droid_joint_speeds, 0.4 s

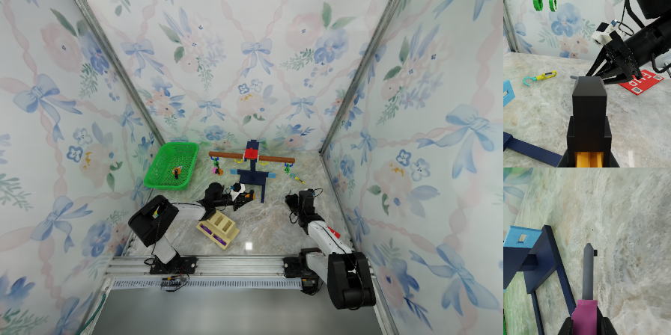R joints 5 61 21 2 -9 59, 307 -254 99, 76 22 -61, -42 -55 -73, 19. L joints -38 99 39 48 40 7, 278 -47 163, 20 -97 -15, -98 -20 2, 21. Camera -121 -56 898, 63 0 -78, 0 -100 0

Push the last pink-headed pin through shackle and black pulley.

[-1.05, -0.74, -0.39, 0.51, -1.53, 0.76, 0.93, -0.20, 1.16, 1.19, 0.69, 0.10, -0.55, 0.88]
